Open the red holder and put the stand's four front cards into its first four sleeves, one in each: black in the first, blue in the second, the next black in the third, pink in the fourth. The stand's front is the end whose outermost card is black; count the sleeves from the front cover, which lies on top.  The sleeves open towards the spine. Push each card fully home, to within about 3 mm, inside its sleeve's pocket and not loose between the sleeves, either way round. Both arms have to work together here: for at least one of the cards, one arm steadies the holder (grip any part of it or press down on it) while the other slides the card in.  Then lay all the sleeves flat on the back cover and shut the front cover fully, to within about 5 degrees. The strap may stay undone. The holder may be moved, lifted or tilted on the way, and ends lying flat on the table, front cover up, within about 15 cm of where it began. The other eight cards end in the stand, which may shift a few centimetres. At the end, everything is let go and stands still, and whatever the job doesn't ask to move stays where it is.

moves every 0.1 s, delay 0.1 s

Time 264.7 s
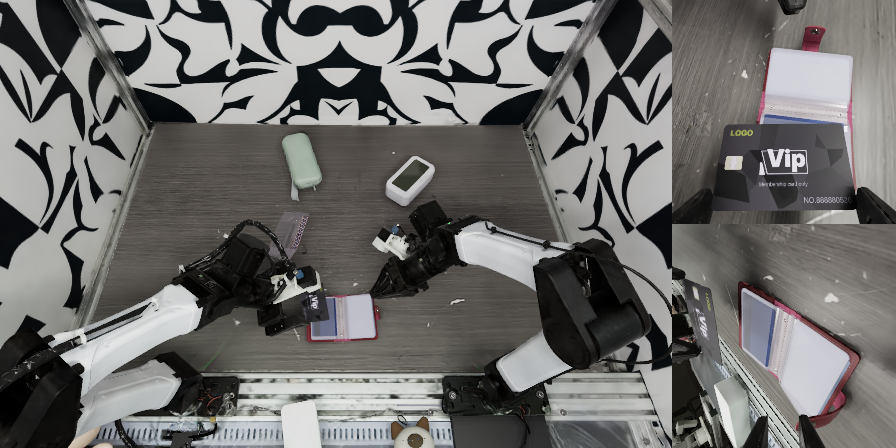C559 R523693322430567475564574520018 L485691317567573513519500402085

hold
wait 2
R495506499 L504505500
R490513498500501500500 L508510500500501501500
R487520497501502500500 L512513501
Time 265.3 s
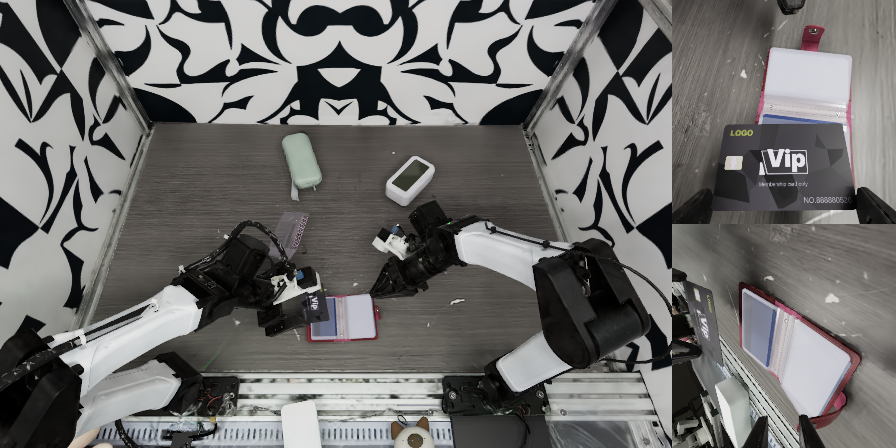C559 R523694322430567475564574519018 L486692317566574512518500402085

R486523495 L514514503500501501500
R489520498 L515513506
R493516503503502500500 L515512507
R497514504503502500500 L512509507
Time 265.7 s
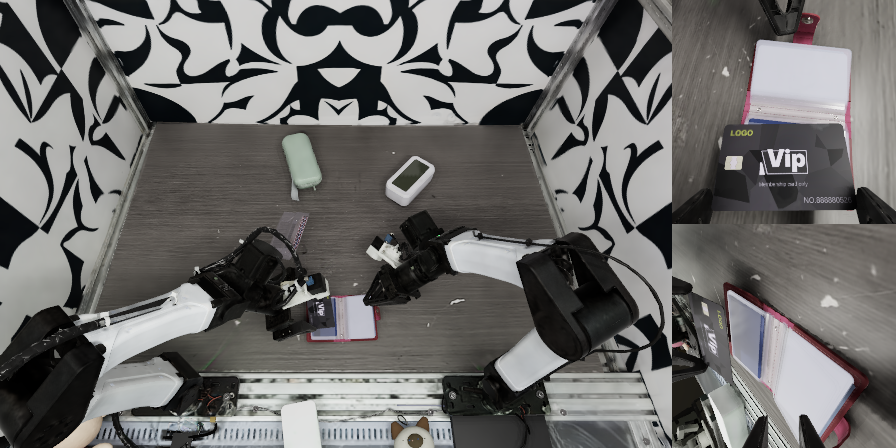C559 R520700320430566475564575517018 L489698316565576509516498401085

R499514502503501500500 L510506507502499498500
R500514501 L508504507502499498500
R501514501 L507504506
R502513500502500498500 L506505504
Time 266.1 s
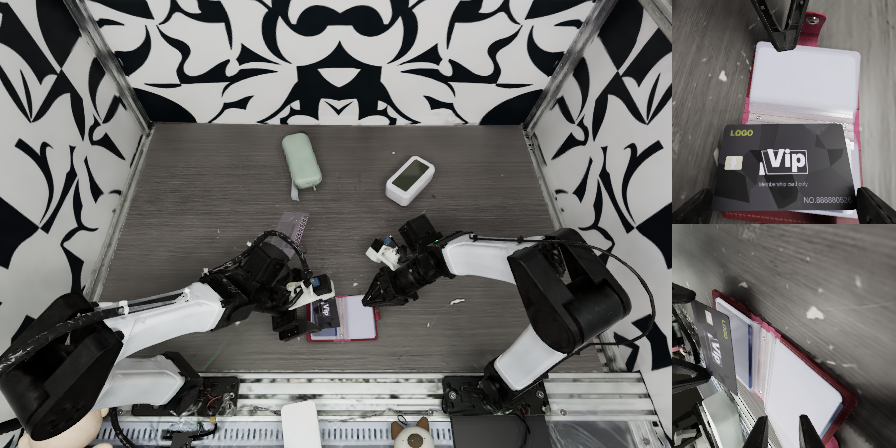C559 R520703320429566476564575516018 L491699317565575510517499401085

R504513499502500496500 L506506504
R506513498502500494500 L506507503
R508514498502501493500 L505507503
R508514498501501493500 L504505503
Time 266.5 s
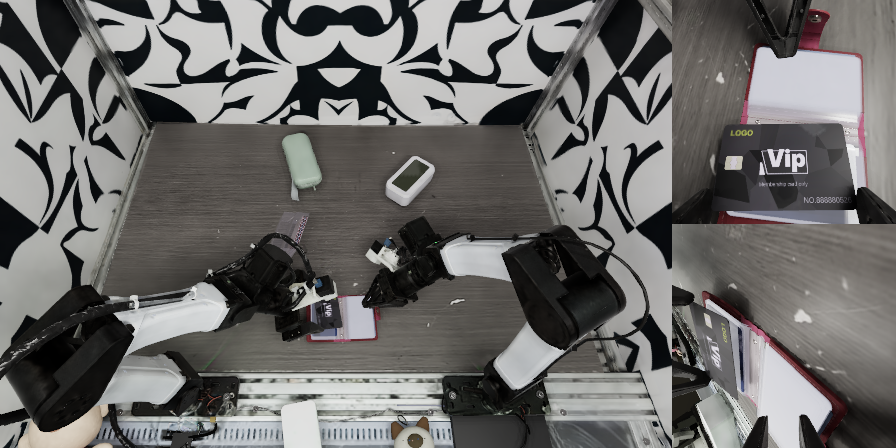C559 R520705320430567476565574516018 L493701317565575510516499401085

R510516497501501492500 L504503504
R511518496501501491500 L504503504
R513520495501501490500 L504504503
R512519495500501490500 L504504503
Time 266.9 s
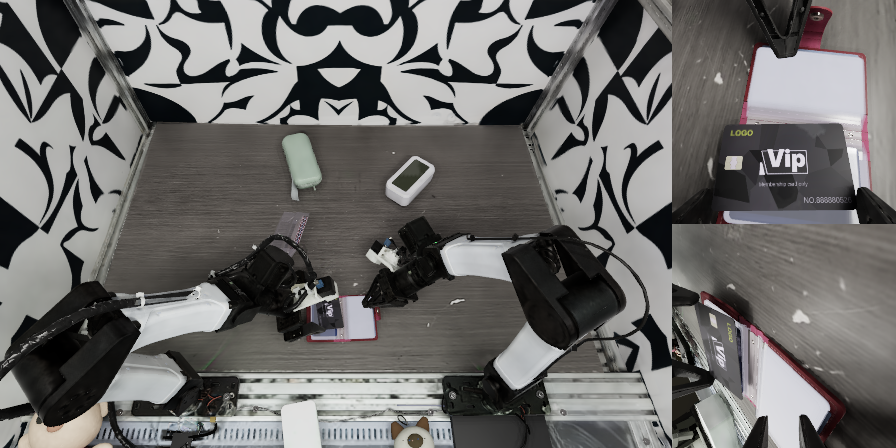C559 R520705320430567476565574516018 L493702317566575511517499401085

R512519495500501490500 L505504503
R512519495500501490500 L504504503
R512519495500501490500 L504504502
R512519495500501490500 L503502503
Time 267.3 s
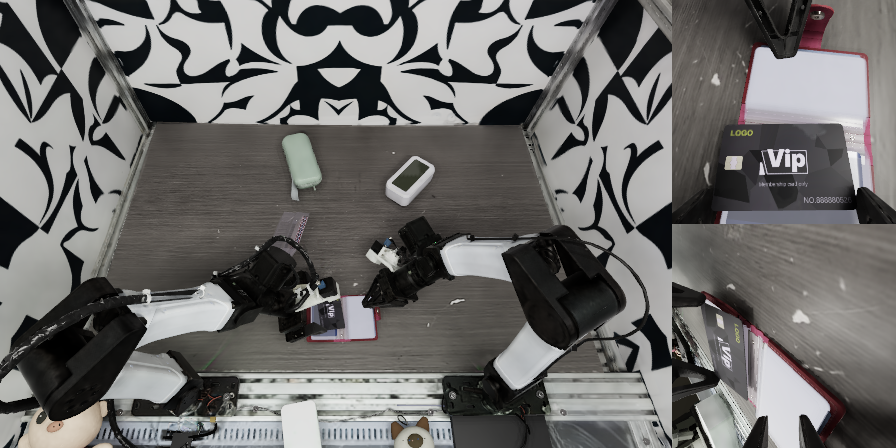C559 R520705320430567476565574516018 L494703317566575511517499401085

R512519495500501490500 L502502502
R512519495500501490500 L502502502
R512519495500501490500 L501502502
R512519495500501490500 L501502502
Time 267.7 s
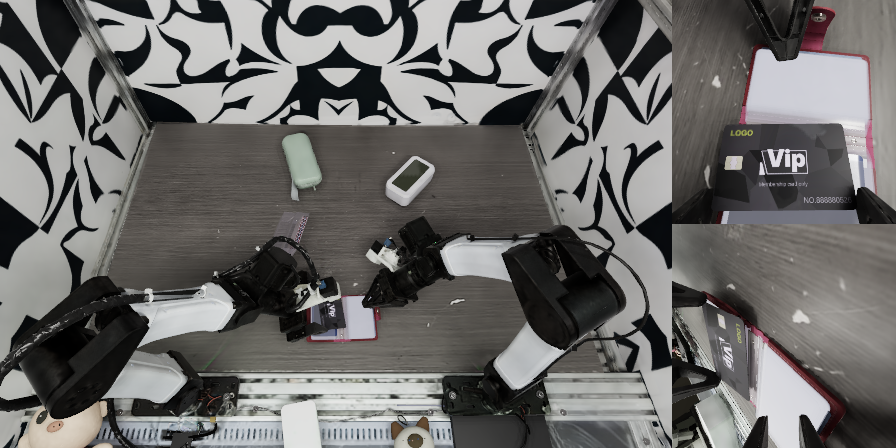C559 R520705320430567476565574516018 L494703317566575511517500401085

R512519495500501490500
R512519495500501490500
R512519495500501490500
R512519495500501490500
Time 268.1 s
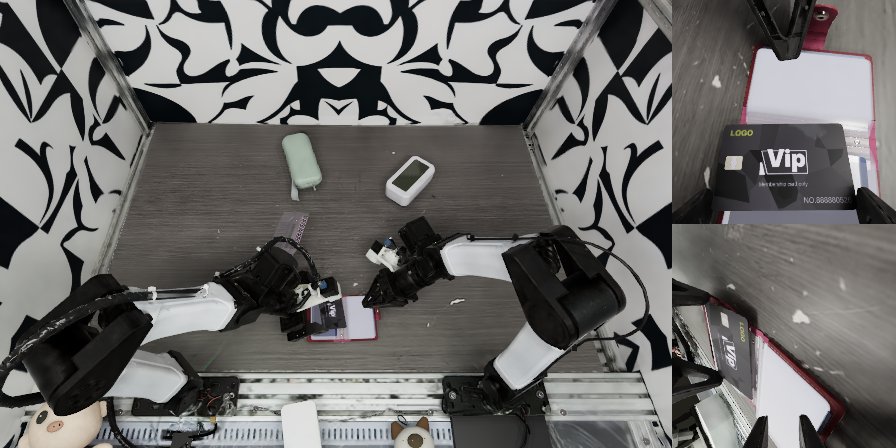C559 R520705320430567476565574516018 L495704317566574511517500401085

R512519495500501490500 L501500499501502500500
R512519495500501490500 L502500497502503500500
R512519495500501490500 L503500496503505501500
R512519495500501490500 L503499495503506501500
R512519495500501490500 L502500496503505501500
R512519495500501490500 L501500498502503501500
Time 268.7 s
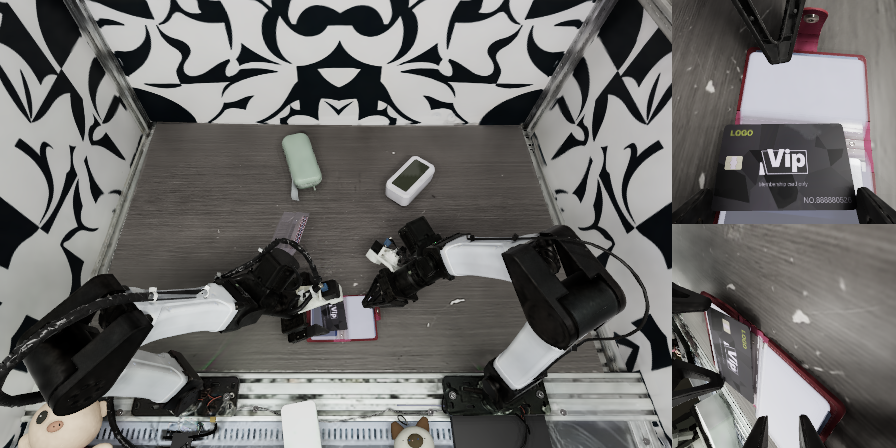C559 R520705320430567476565574516018 L496704316566574510514502401085

R512519495500501490500
R512519495500501490500
R512519495500501490500
R512519495500501490500
R512519495500501490500
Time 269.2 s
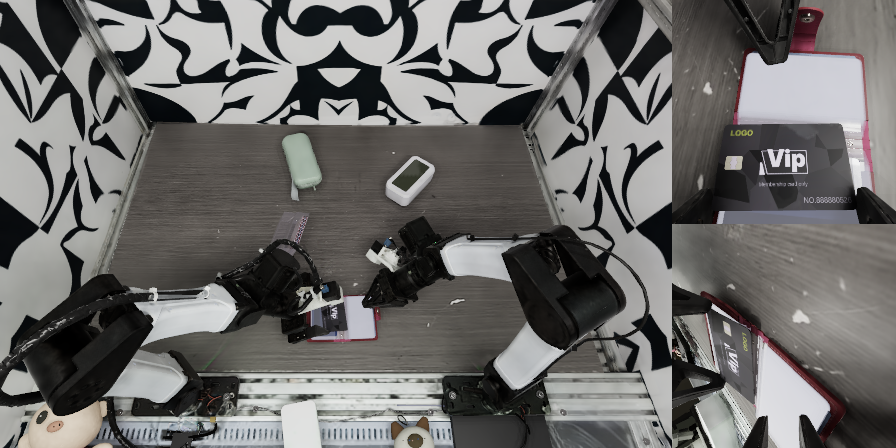C559 R520705320430567476565574516018 L496704316566574510513503401085

R512519495500501490500
R512519495500501490500
R512519495500501490500
R512519495500501490500
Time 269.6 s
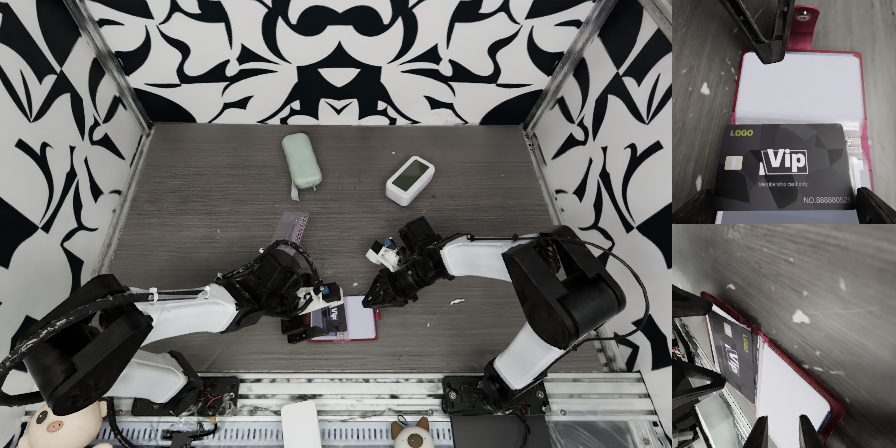C559 R520705320430567476565574516018 L496704316566575510512503401085

R512519495500501490500
R512519495500501490500 L501498501
R512519495500501490500 L501498501
R512519495500501490500 L501498502500499499500
R512519495500501490500 L502498503499498499500
R512519495500501490500 L502497503498497499500
R512519495500501490500 L502497504498497498500
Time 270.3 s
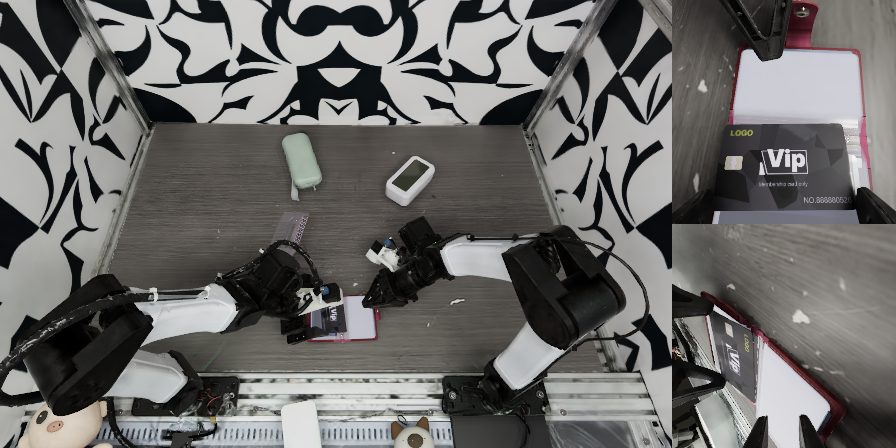C559 R520705320430567476565574516018 L495704316565575510512503401085

R512519495500501490500 L502498504498497499500
R512519495500501490500 L501499503498498499500
R512519495500501490500 L501499503
R512519495500501490500 L501499502
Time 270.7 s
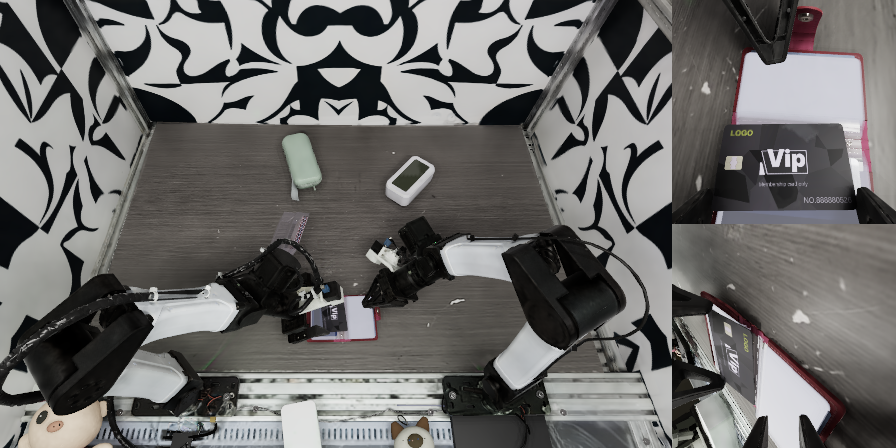C559 R520705320430567476565574516018 L496704316565575510513502401085

R512519495500501490500 L501499502
R512519495500501490500 L501499501
R512519495500501490500
R512519495500501490500
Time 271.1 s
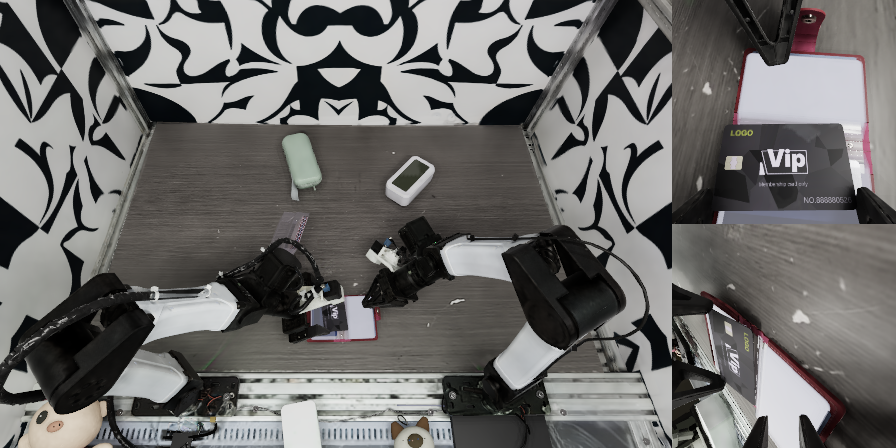C559 R520705320430567476565574516018 L496704316565575510514501401085

R512519495500501490500
R512519495500501490500
R512519495500501490500 L501499501501501500500
R512519495500501490500 L501499500
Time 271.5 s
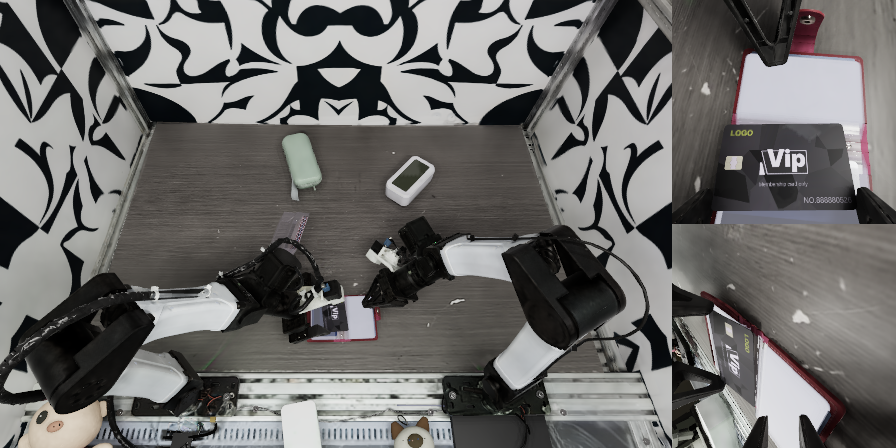C559 R520705320430567476565574516018 L496704316566575509514500401085

R512519495500501490500 L502499499502502500500
R512519495500501490500 L503499497
R512519495500501490500 L503499496501503500500
R512519495500501490500 L503499496501503500500
R512519495500501490500 L504499495501503500500
R512519495500501490500 L504499495501503500500
R512519495500501490500 L504499495501503500500
R512519495500501490500 L504499496501503500500
R512519495500501490500 L503499496501503500500
R512519495500501490500 L503499497
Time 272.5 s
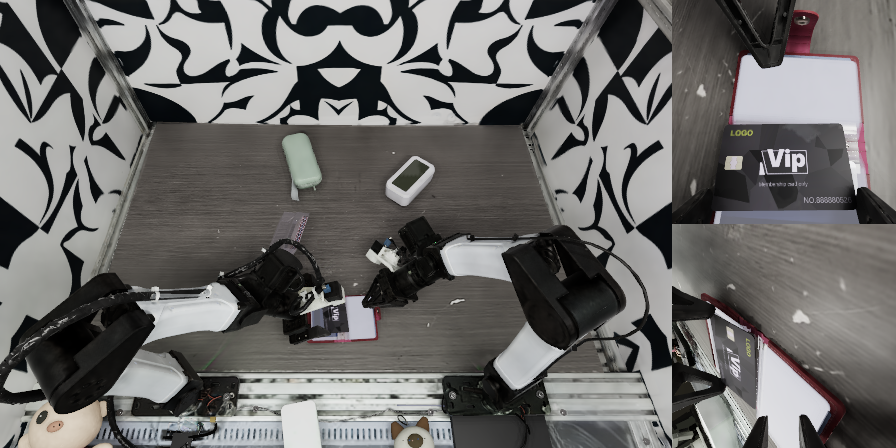C559 R520705320430567476565574516018 L497703315566575508512500401085

R512519495500501490500
R512518495500501490500
R512518495500501490500
R512518495500501490500
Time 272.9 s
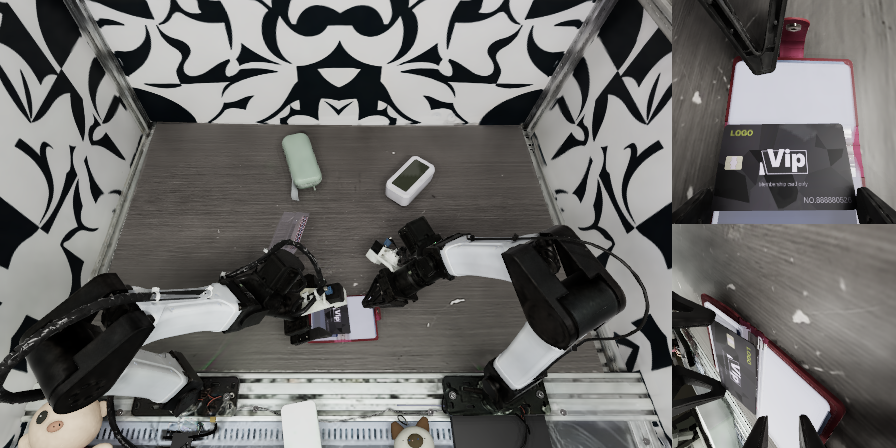C559 R520705320430567476565574516018 L497703315566575508510501401085

R512518495500501490500
R512518495500501490500
R512518495500501490500 L497501502500499500500
R512518495500501490500 L496501504500498500500
R512518495500501490500 L495502505500497500500
R512518495500501490500 L494502505500497500500
R512518495500501490500 L493502505500496500500
R512518495500501490500 L493503505500496500500
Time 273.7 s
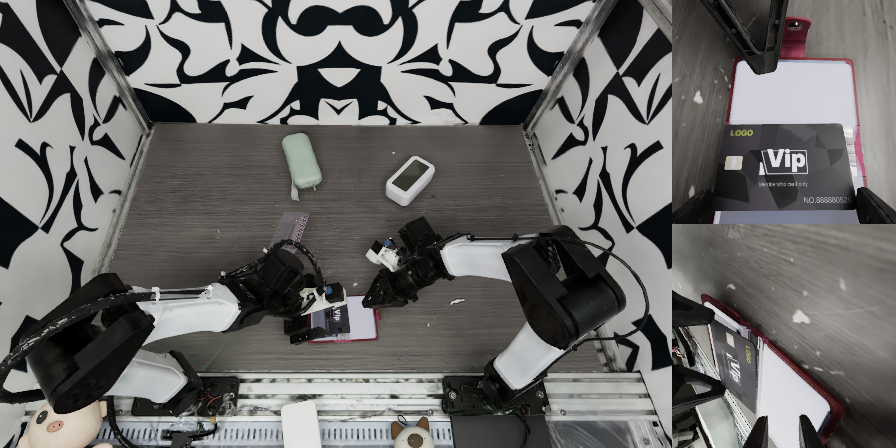C559 R520705320430567476565574516018 L497703316566575509511501401085

R512518495500501490500 L494503503
R512518495500501490500 L495503503
R512518495500501490500 L494503502
R512518495500501490500 L494503502
R512518495500501490500 L494503502
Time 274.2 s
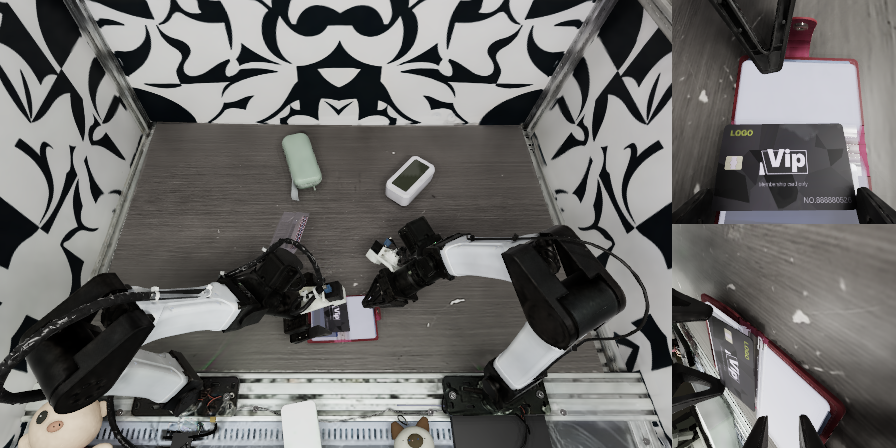C559 R520705320430567476565574516018 L497703316566574509512502401085

R512518495500501490500 L495503501
R512518495500501490500 L497502500
R512518495500501490500
R512518495500501490500
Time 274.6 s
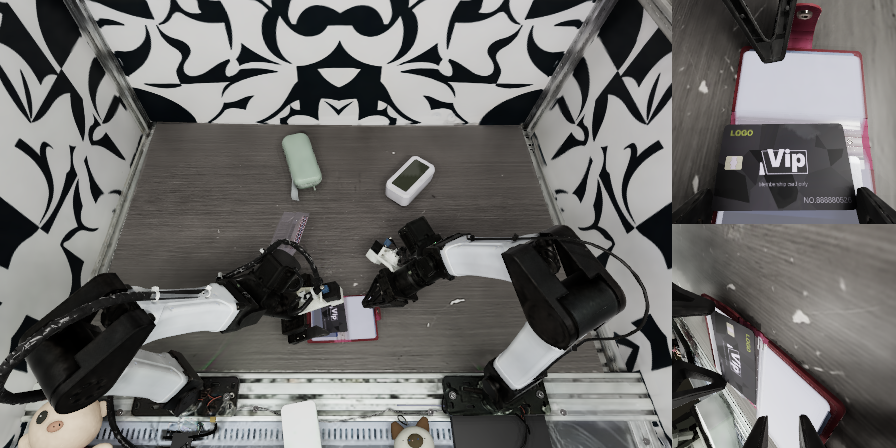C559 R520705320430567476565574516018 L496704316566575509513501401085

R512518495500501490500 L500498502
R512518495500501490500 L500498501
R512518495500501490500
R512518495500501490500
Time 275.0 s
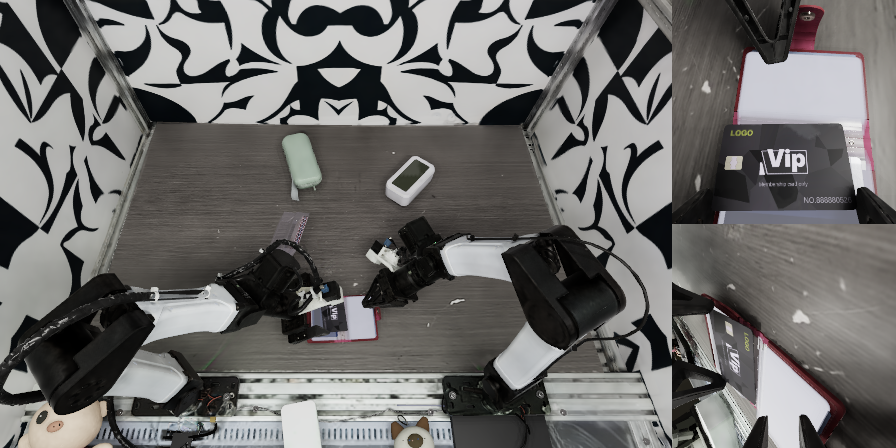C559 R520705320430567476565574516018 L496704316566574510514502401085

R512518495500501490500
R512518495500501490500
R512518495500501490500 L501501498500502500500
R512518495500501490500 L502501496500503500500
R512518495500501490500 L503501494500504500500
R512518495500501490500 L504500493500504500500
R512518495500501490500 L504501492500504500500
R512518495500501490500 L505501491500505500500
R512518495500501491500 L505501490500505500500
R512518495500501490500 L505501490500505500500
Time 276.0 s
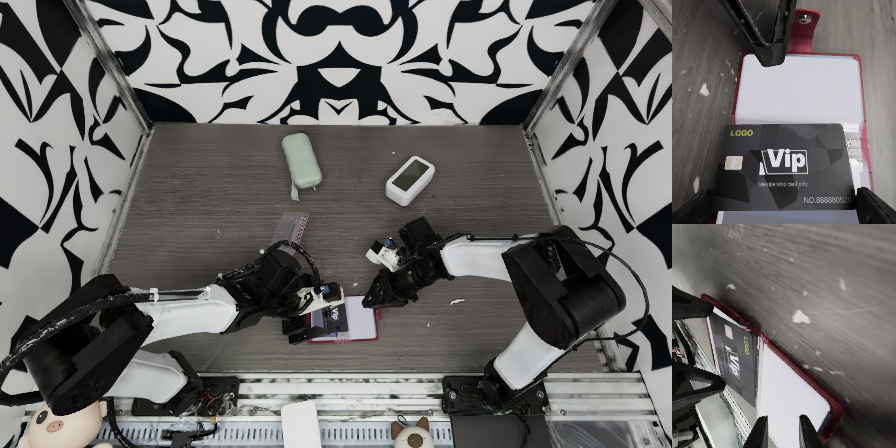C559 R520705320430567476565574516018 L496704315566574510513502401085

R512518495500501490500 L504500492500504500500
R512518495500501490500 L503501493500504500500
R512518495500501490500 L503501495500503500500
R512518495500501490500 L502501495500503500500
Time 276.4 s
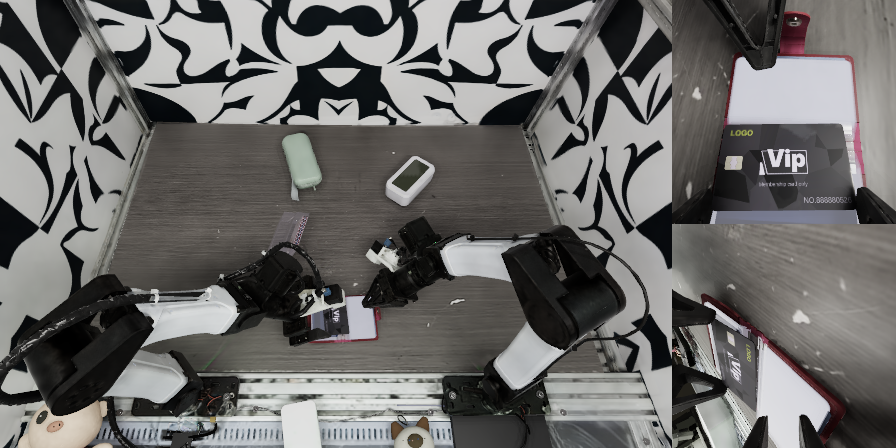C559 R520705320430567476565574516018 L497704315566574509511502401085

R512518495500501490500 L502501495500503500500
R512518495500501490500 L503501495500503500500
R512518495500501490500 L502500495
R512518495500501490500 L502500496
R512518495500501490500 L501500498
R512518495500501490500
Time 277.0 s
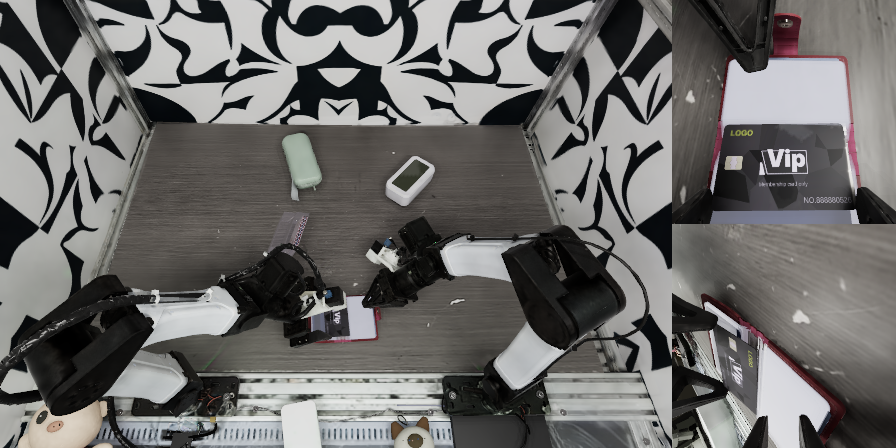C559 R520705320430567476565574516018 L497704314566574508510502400085

R512518495500501490500
R512518495500501490500
R512518495500501490500 L501500498
R512518495500501490500 L501500498
R512518495500501490500 L502501499
R512518495500501490500 L503501501498501499500
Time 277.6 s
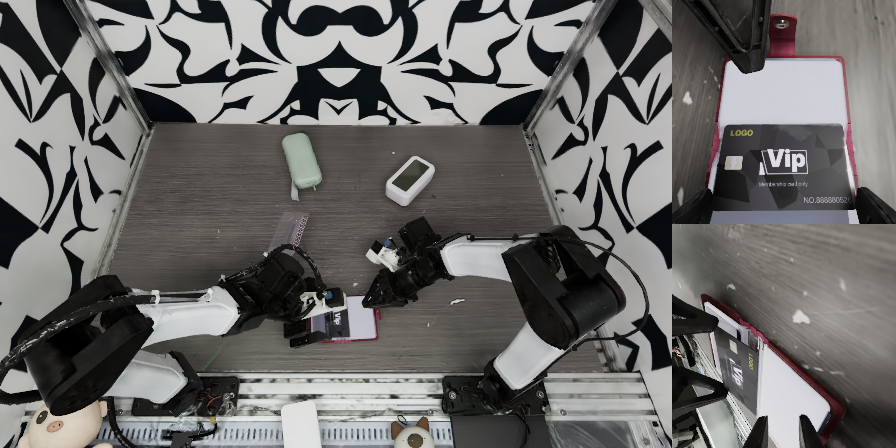C559 R520705320430567476565574516018 L497704313566574507509502400085

R512518495500501490500 L503501502
R512518495500501490500 L504501503
R512518495500501490500 L505500502499501498500
R512518495500501490500 L505500502499501497500
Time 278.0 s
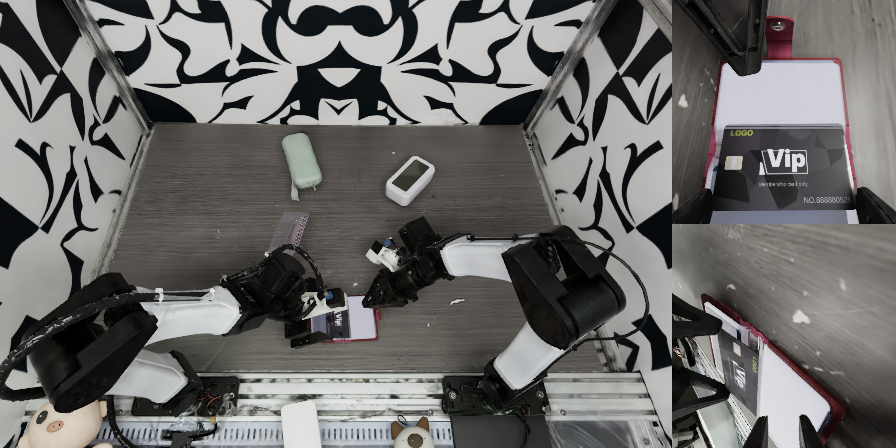C559 R520705320430567476565574516018 L498704313567574506508502400085

R512518495500501490500 L504500503
R512518495500501490500 L503500502
R512518495500501490500 L502500501
R512518495500501490500 L502500501
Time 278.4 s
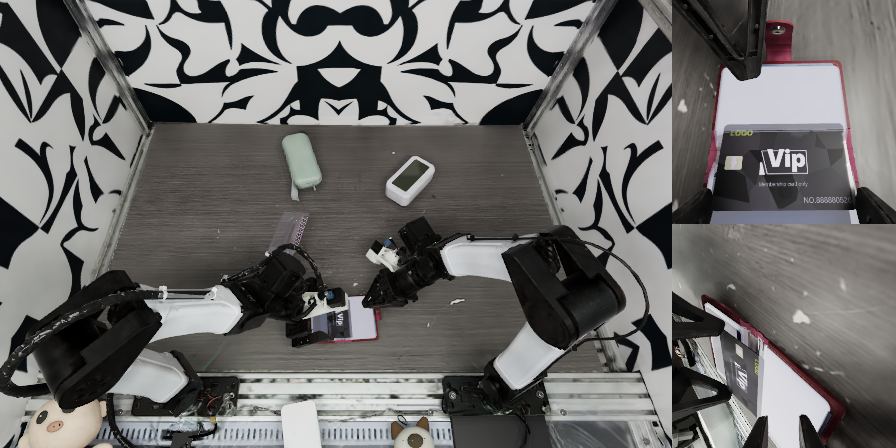C559 R520705320430567476565574516018 L499704313568573506507502400085

R512518495500501490500 L502500502
R512518495500501490500 L502500501
R512518495500501490500 L502500501
R512518495500501490500
R512518495500501490500
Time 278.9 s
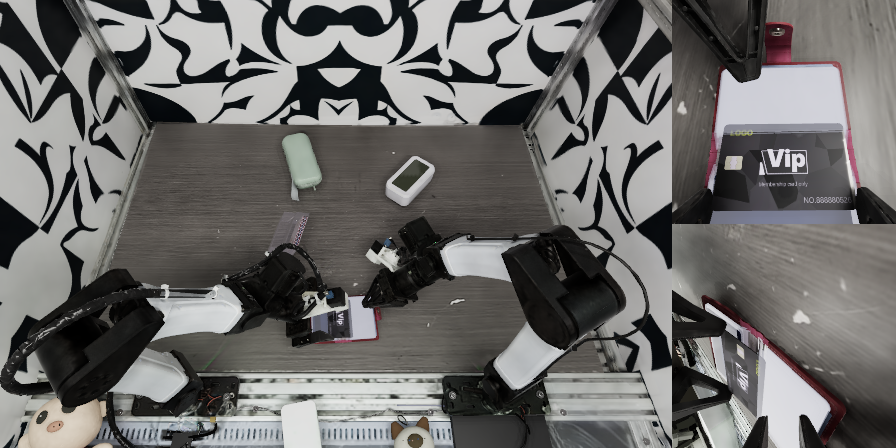C559 R520705320430567476565574516018 L499704313569572505506501400085

R512519495500501490500 L501499502500499499500
R511520495500501490500 L500499502500498497500
R511521495500501490500 L503499502500498496500
R510521495500501490500 L505499501500499494500
R510521495500501490500 L509499501500499494500
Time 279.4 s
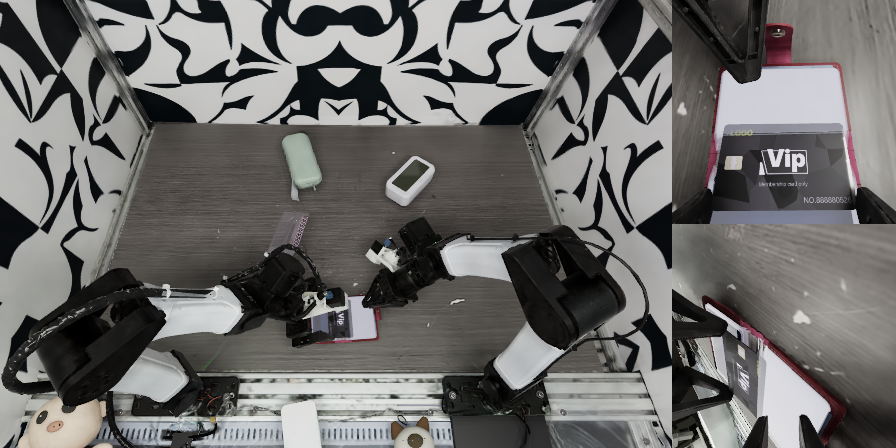C559 R520705320429567476565574516018 L499705313570571506507501400085

R511521495500501490500 L511499501500499494500
R511521495500501490500 L513499502500499494500
R511521494500501490500 L514500502501499494500
R512521494500501489500 L512500501501499496500
